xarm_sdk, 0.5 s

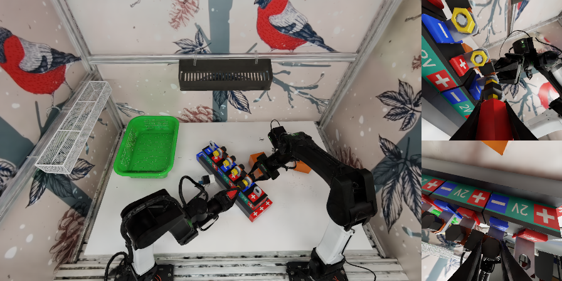R 316 -103 142, -12 64 -76, -76 -55 -35, 26. L 257 -29 139, 60 -80 -1, -28 -22 94, 32. Camera -111 72 887, 64 -1 -77, -2 -100 0
right.set_servo_cartesian([315.5, -103.1, 141.6, -155.6, 33.2, -40.1])
right.set_gripper_position(244)
left.set_servo_cartesian([257.5, -29.0, 138.7, 90.3, -20.6, 37.0])
left.set_gripper_position(299)

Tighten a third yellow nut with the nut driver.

right.set_servo_cartesian([315.6, -103.9, 138.7, -156.3, 33.1, -40.4])
right.set_gripper_position(0)
left.set_servo_cartesian([258.5, -27.9, 136.8, 90.9, -22.0, 36.3])
left.set_gripper_position(0)
